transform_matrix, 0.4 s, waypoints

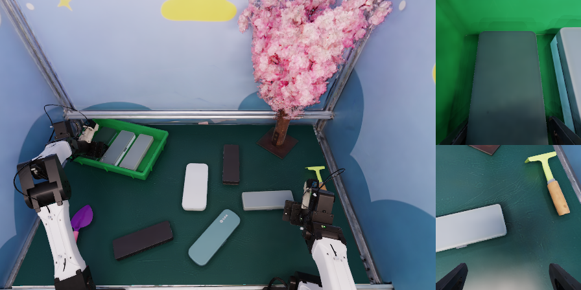R 253 -357 101, 65 -14 -75, -20 -98 0, 92. L 598 454 18, 67 -20 -72, -28 -96 1, 80. Camera -132 -54 891, 65 -2 -76, -1 -100 2
right matrix: 0.731 -0.201 0.652 0.253 -0.148 -0.980 -0.136 -0.357 0.666 0.003 -0.746 0.101; gripper: 0.092
left matrix: 0.692 -0.280 0.665 0.598 -0.194 -0.960 -0.202 0.454 0.695 0.011 -0.719 0.018; gripper: 0.080

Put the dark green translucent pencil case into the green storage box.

right matrix: 0.732 -0.200 0.651 0.253 -0.147 -0.980 -0.135 -0.357 0.665 0.003 -0.747 0.100
left matrix: 0.697 -0.287 0.657 0.591 -0.194 -0.958 -0.213 0.454 0.691 0.021 -0.723 0.039; gripper: 0.079
